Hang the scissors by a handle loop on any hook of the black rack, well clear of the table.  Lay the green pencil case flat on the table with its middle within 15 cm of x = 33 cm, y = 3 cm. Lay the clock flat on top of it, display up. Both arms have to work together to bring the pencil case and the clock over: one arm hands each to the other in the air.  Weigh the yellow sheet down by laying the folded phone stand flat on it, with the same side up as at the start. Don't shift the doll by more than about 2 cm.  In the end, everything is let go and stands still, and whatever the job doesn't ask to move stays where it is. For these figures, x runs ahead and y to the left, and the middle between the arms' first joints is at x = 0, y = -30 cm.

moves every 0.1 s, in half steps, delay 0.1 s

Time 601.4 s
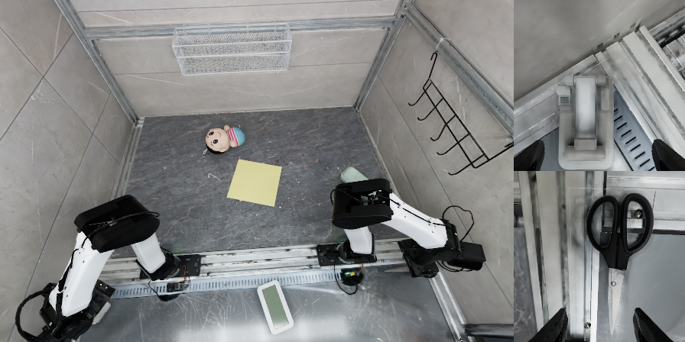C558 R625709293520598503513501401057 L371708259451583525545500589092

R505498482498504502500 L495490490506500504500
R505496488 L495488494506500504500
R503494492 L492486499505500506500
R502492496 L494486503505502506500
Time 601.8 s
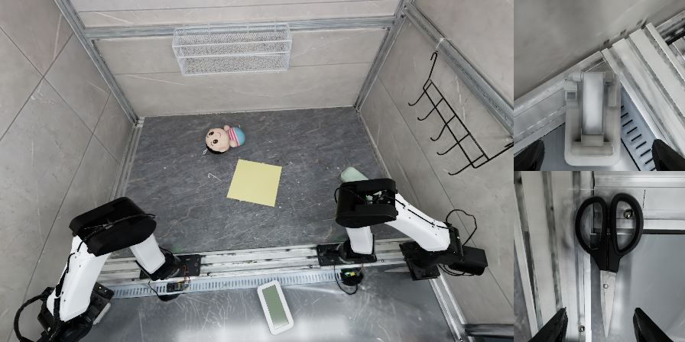C558 R625710291520598502511500401057 L371709257451583525544500590092

R500492496 L494486503506502504500
R500492496 L494488505506502504500
R498492498 L494486505506502504500
R498494498 L495490508506502504500
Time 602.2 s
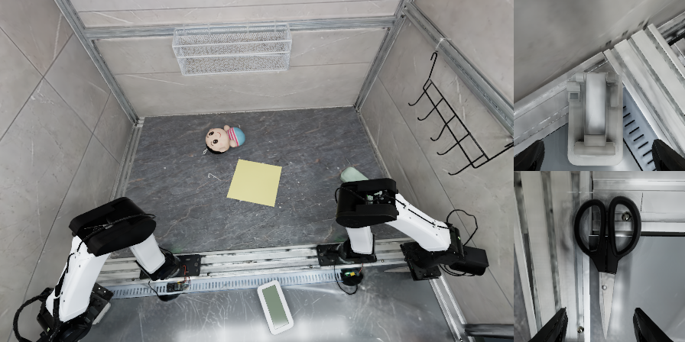C558 R626709291521598502511500401057 L371708256449583524544501590092

R494498500 L499494508506500502500
R492502501 L502498506
R492502501 L502500506
R496500502 L502500502
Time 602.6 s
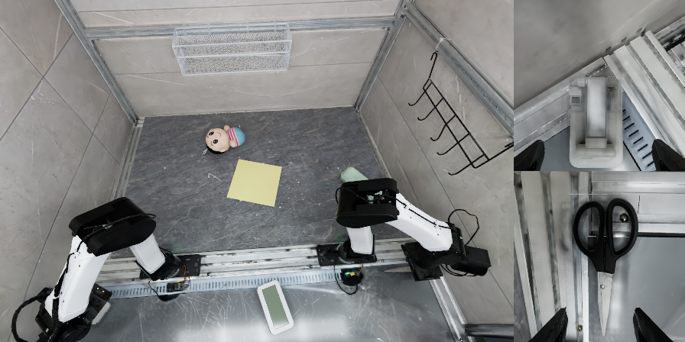C558 R626709291519598502511500401057 L370707257448581526545500589092

hold
hold
hold
hold
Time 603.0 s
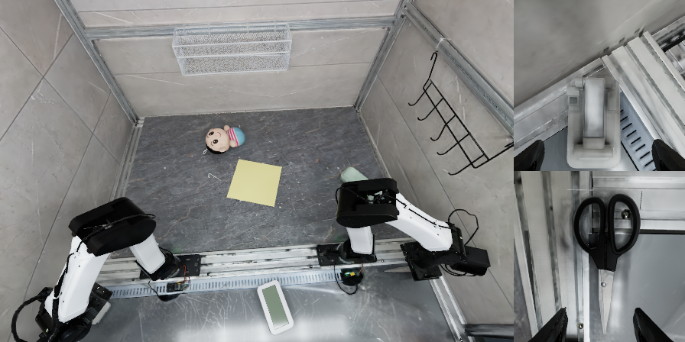C558 R625709291519598502511500401057 L370707257448581527545499589092

R500510496498500500493 L494508498
R498520494500500500493 L488516499500502500500
R497536492500502500491 L484532499
R495548494500502500495 L484542499
R492552497 L484542501
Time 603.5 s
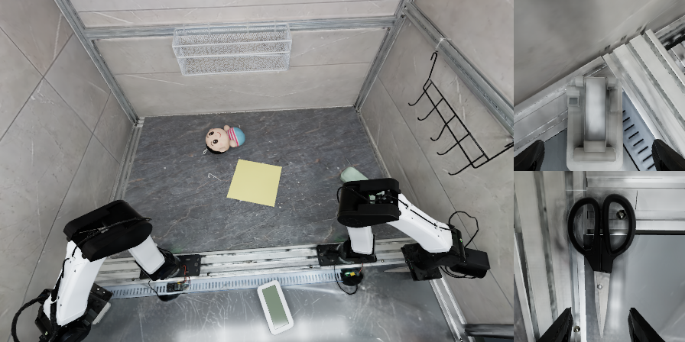C558 R625712289518598502510500401046 L369710256449582528545498589092

R498542498 L492542505
R502530498 L494536505
R502526500 L496532504
R500524502 L498530506
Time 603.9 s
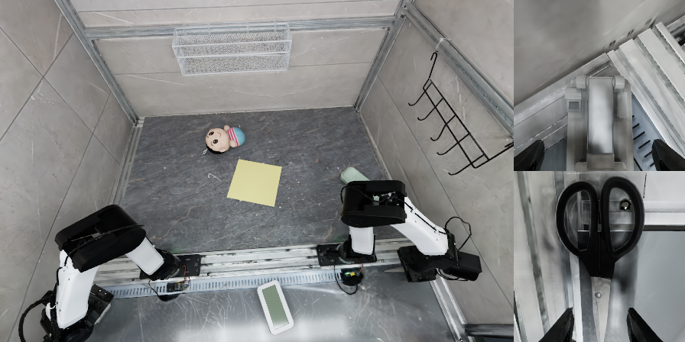C558 R625716289519598501510499400046 L368715256449581527545499589092

R496526502 L499530508
R496524502 L501530508
R496524504 L501528508
R496520504 L499522508
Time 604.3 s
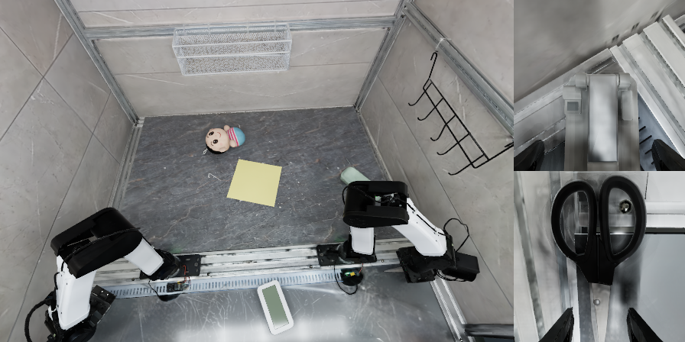C558 R625718289519598501510499401046 L368718256449581527545499589092

R494518503 L501516510
R494516503 L501512510
R492514503 L503512512
R492514505 L503512512
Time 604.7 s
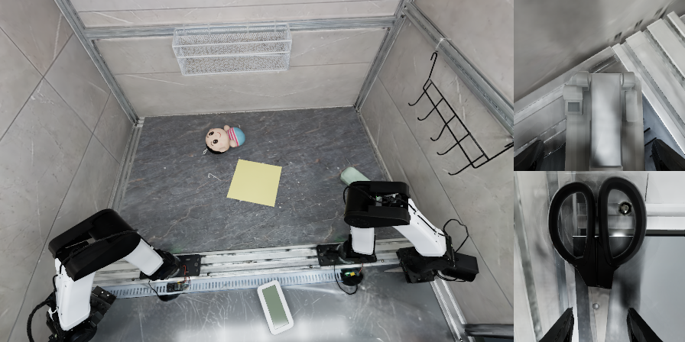C558 R626719289520598501510499401046 L368718255448581526545500589092

R492514505 L503512512
R494512503 L503510510
R498506502 L500504504
hold
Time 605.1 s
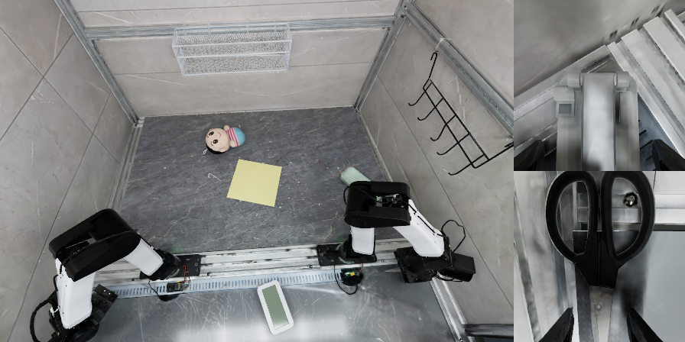C558 R624720289518598501510499401046 L368720257449581527545499589092

hold
hold
hold
R500500502500500500460 L502502500500502500460
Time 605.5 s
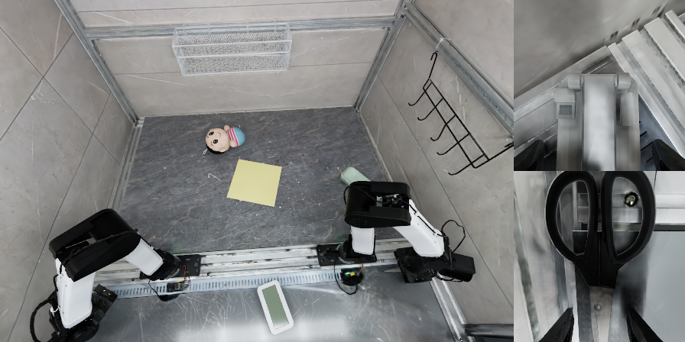C558 R624720289519598501510499401046 L368720257448581527545499589092

R500500502500500500460 L502502500500502500460
R498500500500500500475 L502502500500502500460
R496502500500500502485 L502502500500500500460
R496502502500500502485 L502502500500500500460
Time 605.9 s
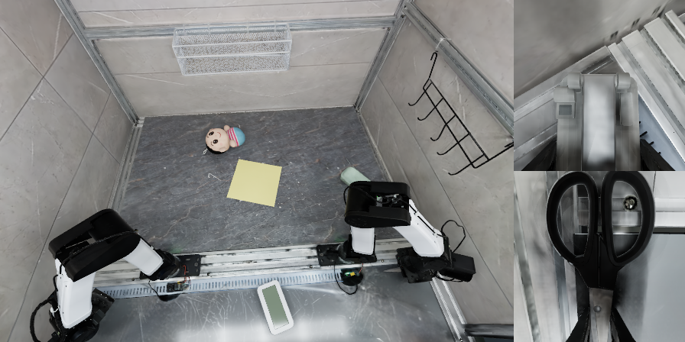C558 R625720289519598501510499401016 L368720257448581527545499589066

R496500502500500502485 L502500500500500500460
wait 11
R496488500 L500486502
R494476500 L500472502
R497442510499500492490 L505448516500504498490
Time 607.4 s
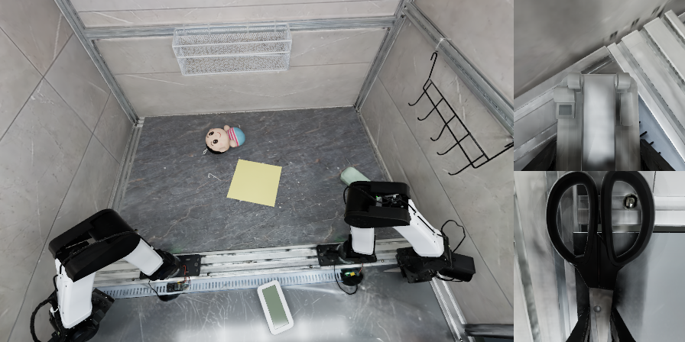C558 R624720289519598501510499401016 L368720257449581528545498589066

R504412522497498486490 L506422527498508498490
R515398537494500473490 L505418537496514498490
R524400548493500465490 L506428545496516496490
R518420548495504467490 L512452547501514492490
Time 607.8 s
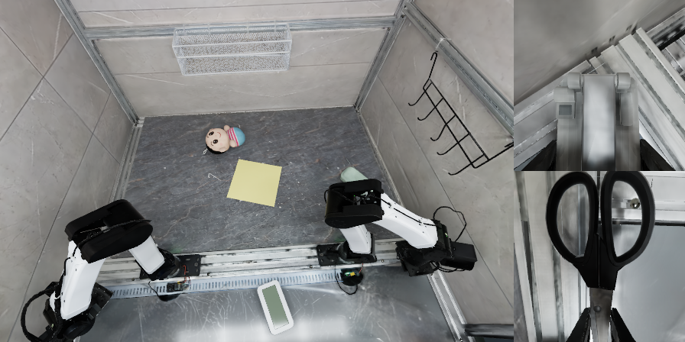C558 R623708295527596499514495401016 L369710263451581531551498586066

R520434550495508463490 L517460560503514490490
R528436554495512457490 L517458564501516490490
R535442561500512450490 L518458574499520492490
R539452561504514448490 L520462578501518492490
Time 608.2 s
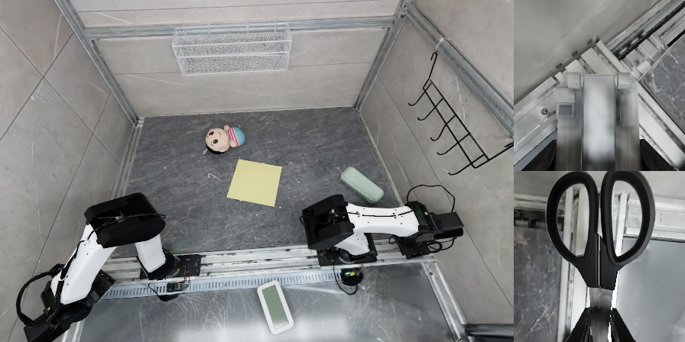C558 R622701306541591499519490402016 L372706275459583538561494579066

R541464560508518447490 L524470578501518490490
R551464564511518441490 L528478581503516488490
R554460571517518435490 L531486583503516488490
R558452577526518430490 L536492581503516488490
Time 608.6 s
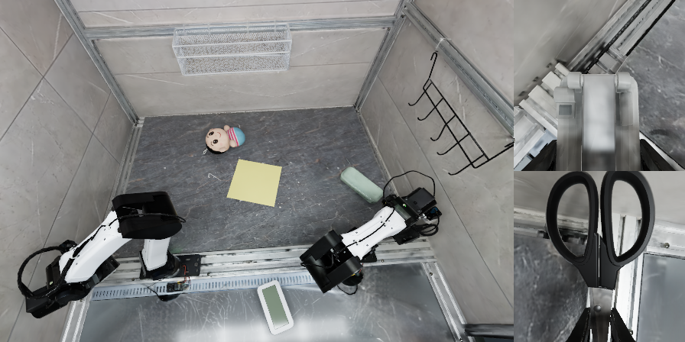C558 R622701315554584500522486403016 L374702288466583544571493570066

R554444579532516426490 L536494577503516490490
R548438580538514425490 L534496575503516490490
R540430577542514425490 L536498573501518490490
R532424575546512428490 L536500573501518492490
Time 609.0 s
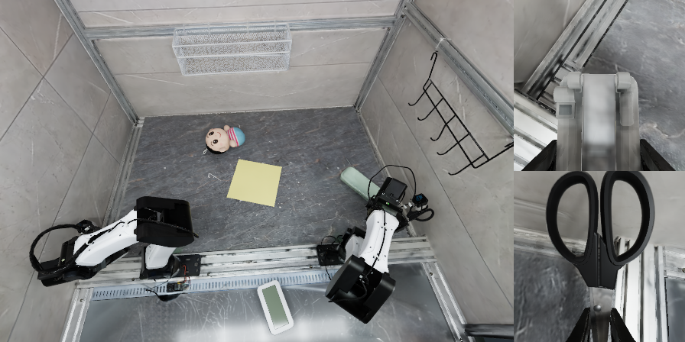C558 R623702328575565508523485404016 L382703304479583551582487555066

R524414572548512430490 L538502569500518494490
R517408568550512432490 L537504567500516496490
R509394563552514434490 L533504565500516498490
R503386558553514438490 L531502565500516500490
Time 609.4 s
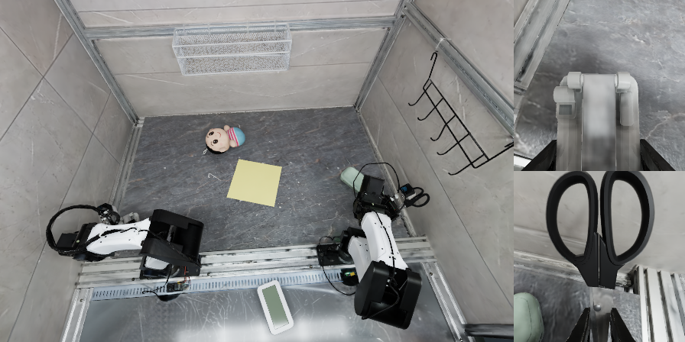C558 R623697338589541519526488404016 L392705317494583555590481539066

R500374554555516444490 L531502563500516502490
R498370550554516452490 L531500563502516504490
R496366546553518460490 L531500563502514504490
R496368544551516468490 L531498563503514506490
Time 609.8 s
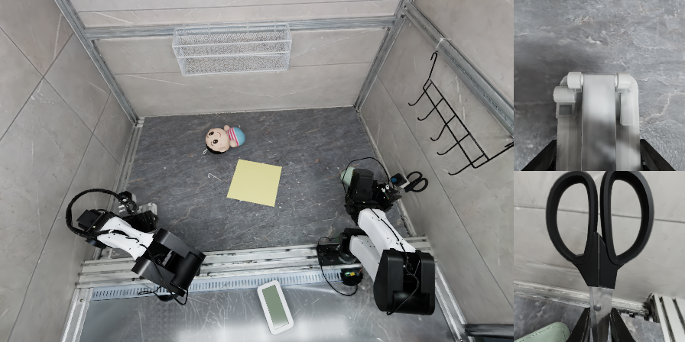C558 R621686347596518524525497403016 L402707327507584554595478522066

R495368540550516476490 L533496563505514506490
R495364540550514480490 L535494565505514506490
R495374534547512486490 L537490567507514509490
R496388524545512492490 L538488569509514509490
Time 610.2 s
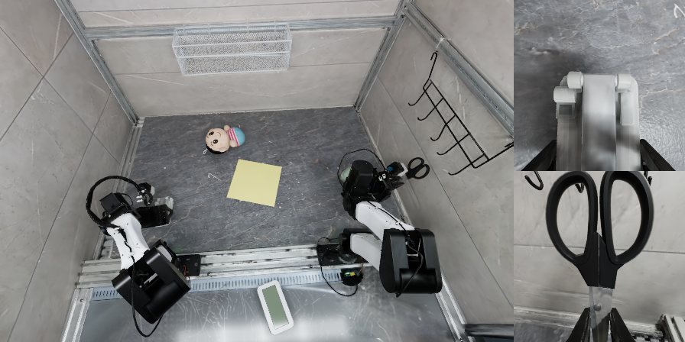C558 R620674354597505522522503402016 L413709335517584551597477505066

R499416510537510495490 L540488570511512509490
R500438504530506498490 L542488570511512509490
R500456502524504498490 L544484570513510509490
R500462504522504500490 L546480574515510509490
